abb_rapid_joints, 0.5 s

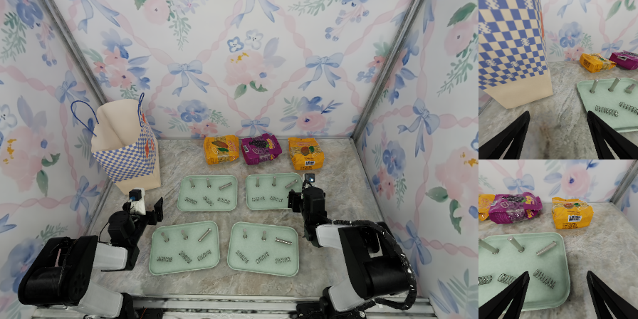R joints 7 89 26 34 11 4, 392 -289 79, 88 -8 -47, -8 -100 2, 83. L joints 1 90 14 63 6 4, 372 290 103, 97 -9 -24, -11 -99 -4, 83. Camera -103 -56 878, 64 1 -76, -3 -100 -3
T_ROB_R: MoveAbsJ [7.0,88.6,26.1,34.2,11.0,4.2], vmax, fine, tool0;
T_ROB_R: g_MoveTo 83.2;
T_ROB_L: MoveAbsJ [0.5,89.5,13.9,62.6,5.8,4.1], vmax, fine, tool0;
T_ROB_L: g_MoveTo 83.3;

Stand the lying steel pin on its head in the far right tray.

T_ROB_R: MoveAbsJ [12.8,91.8,45.3,4.1,24.0,25.2], vmax, fine, tool0;
T_ROB_R: g_MoveTo 71.6;
T_ROB_L: MoveAbsJ [-4.2,87.9,20.6,53.8,19.8,7.4], vmax, fine, tool0;
T_ROB_L: g_MoveTo 72.1;
